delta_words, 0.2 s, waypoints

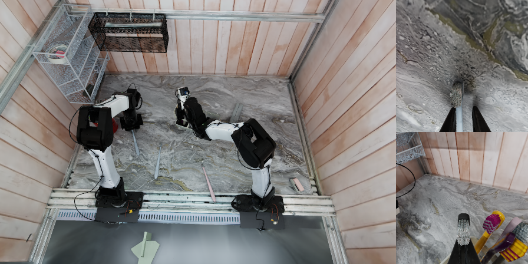R -91 803 624, -47 30 83, 88 11 46, 6. L -336 946 554, -14 99 -3, 93 15 34, 19. Camera 961, 0 87 50, 100 0 0

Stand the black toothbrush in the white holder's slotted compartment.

R away 1 tipaway 0 open 14 L left 2 near 4 tipnear 1 close 3
